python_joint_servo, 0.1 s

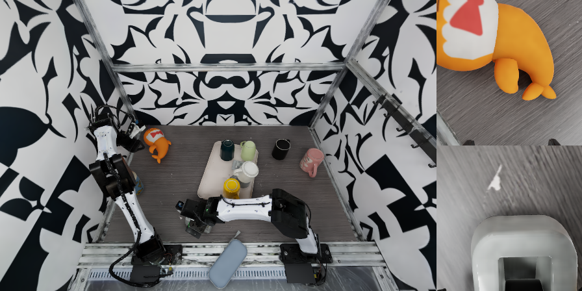R joints 77 120 87 -37 5 10, 125 151 35, 16 31 -94, 91 -42 1, 89. L joints 28 128 122 -69 27 61, 470 458 148, 40 -30 -86, -60 -80 0, 54. Camera -126 63 885, 63 -1 -78, -1 -100 1
right.servo_j([1.340, 2.095, 1.516, -0.644, 0.080, 0.169])
right.gripper.move(0.089)
left.servo_j([0.485, 2.230, 2.136, -1.210, 0.470, 1.062])
left.gripper.move(0.054)

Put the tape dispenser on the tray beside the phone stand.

right.servo_j([1.326, 2.096, 1.493, -0.619, 0.060, 0.150])
right.gripper.move(0.088)
left.gripper.move(0.053)
